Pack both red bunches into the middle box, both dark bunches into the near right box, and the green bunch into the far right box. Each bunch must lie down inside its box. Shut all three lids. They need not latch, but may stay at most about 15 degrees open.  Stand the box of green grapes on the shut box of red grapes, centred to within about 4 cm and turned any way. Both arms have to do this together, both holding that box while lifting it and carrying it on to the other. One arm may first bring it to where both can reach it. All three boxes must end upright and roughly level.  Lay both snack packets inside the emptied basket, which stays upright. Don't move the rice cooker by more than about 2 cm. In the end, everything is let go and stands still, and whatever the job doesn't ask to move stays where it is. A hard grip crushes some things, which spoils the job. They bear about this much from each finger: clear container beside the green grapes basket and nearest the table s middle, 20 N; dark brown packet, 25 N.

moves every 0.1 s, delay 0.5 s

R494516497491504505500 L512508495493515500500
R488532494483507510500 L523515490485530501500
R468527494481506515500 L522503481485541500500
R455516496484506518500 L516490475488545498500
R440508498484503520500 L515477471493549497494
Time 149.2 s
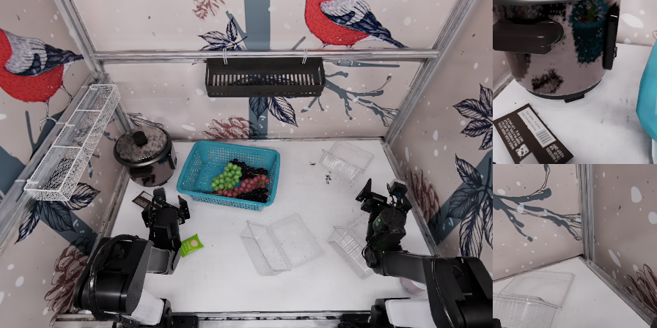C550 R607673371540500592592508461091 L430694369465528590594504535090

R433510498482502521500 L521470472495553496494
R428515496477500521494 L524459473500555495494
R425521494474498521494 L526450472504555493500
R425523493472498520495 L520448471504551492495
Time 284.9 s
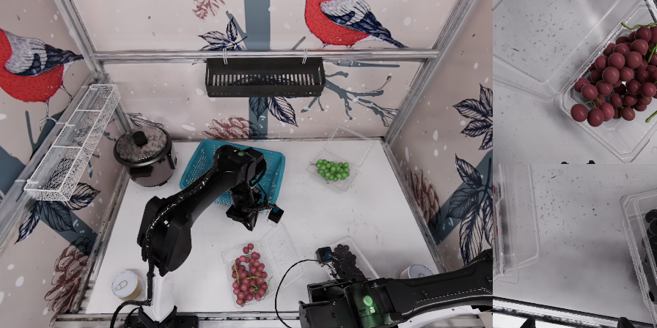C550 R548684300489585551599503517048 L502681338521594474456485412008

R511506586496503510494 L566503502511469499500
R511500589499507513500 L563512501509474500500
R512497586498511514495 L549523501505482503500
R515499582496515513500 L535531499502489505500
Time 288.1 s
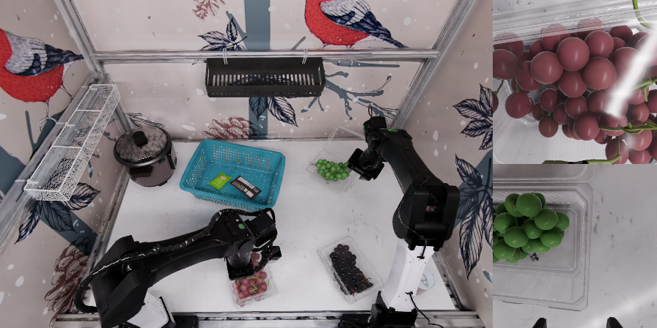C550 R594690395498597526579518441035 L494698313500600500519500402000

L488496493497500506500
L484487490496501507500
L481469492496502507500
L483454497498503505500
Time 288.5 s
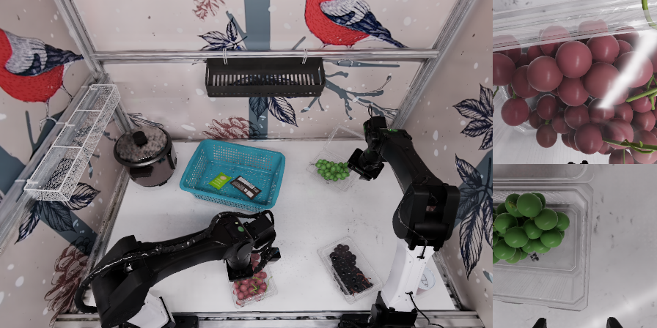C550 R594690395498597526579518441035 L494701313501600501519500402000

L484444502500502501500
L483442503
L489454506502499498500
L497465509504498496500
L499482506503499498500
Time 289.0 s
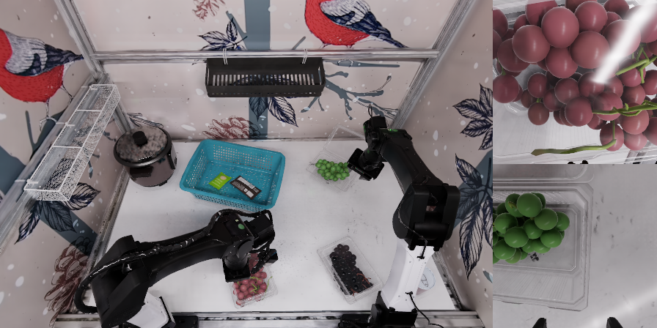C550 R594690395498597526579518441035 L490696311495600497518497402000

L499490503503499499500
L499495501
L499496501
L500496502
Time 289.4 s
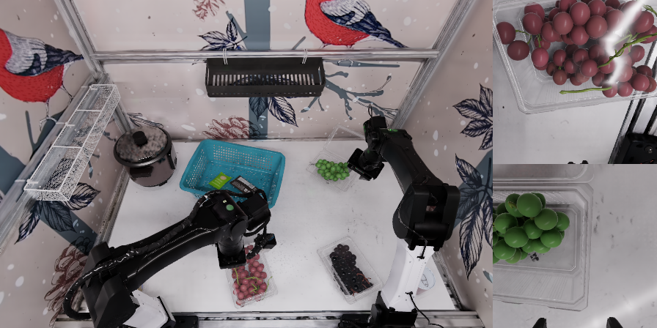C550 R594690395498597526579518441035 L489680314499600499519499402000

L500496502
L500496502
L500497502
L501498502
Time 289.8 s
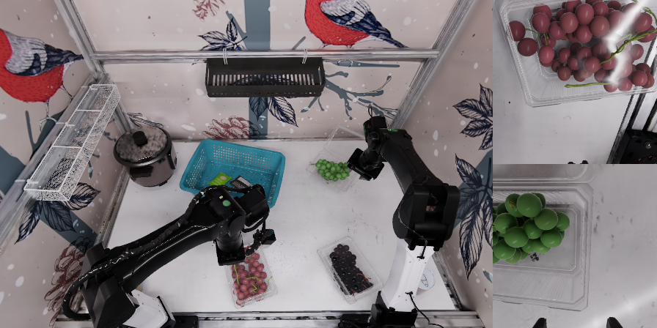C550 R594690395498597526579518441035 L488677315499600499519499402000

L501499501
L502500501
hold
hold
hold
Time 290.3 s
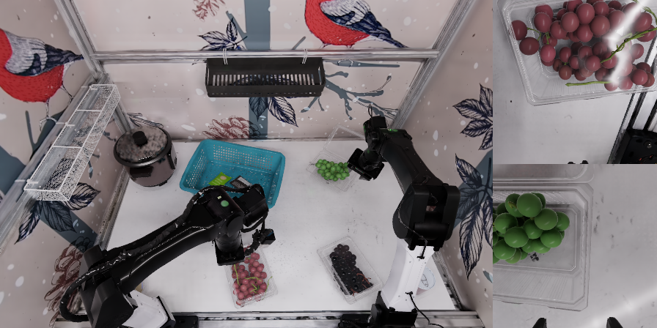C550 R594690395498597526579518441035 L488676315500600500519500402000

R502507508504500500500
R503515516508501499500
R505530516507501499500
R506540512505502499500
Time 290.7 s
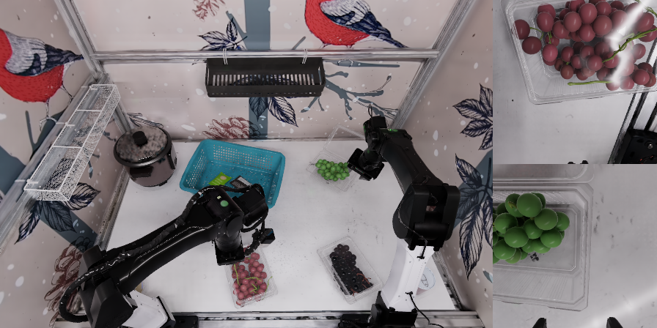C550 R594690395498597526579518441035 L488676315500600501520501402000

R506540509503502500500
R506539507
R503534508502502500500
R500531508
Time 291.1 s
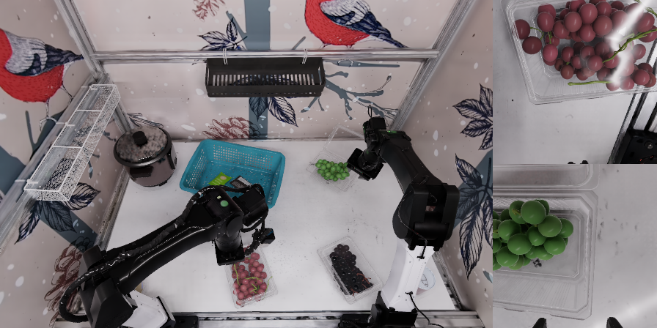C550 R594692397498596529579519441035 L488676315500600501520501402000

R497528505500501500500
R496528499497500500500
R498519498
R498512497
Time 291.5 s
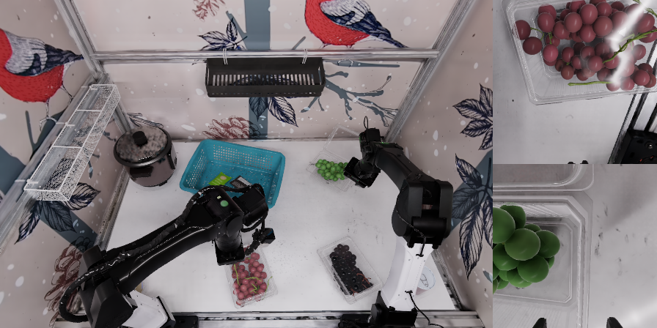C550 R596704398498596529578519441035 L488676315500600501520501402000

R498506498
R498504498
R498504498
R498504498
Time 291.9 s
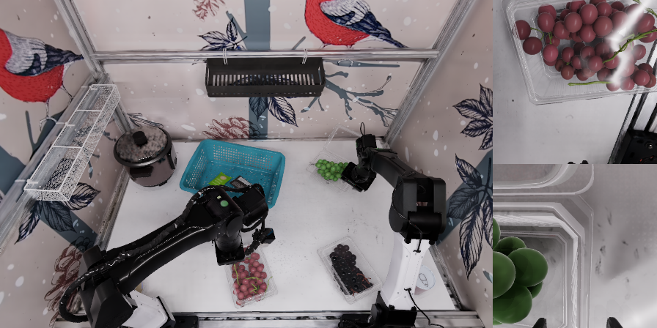C550 R596712399498596528578519440035 L488676315500600501520501402000

R498504498
R498502498
hold
hold
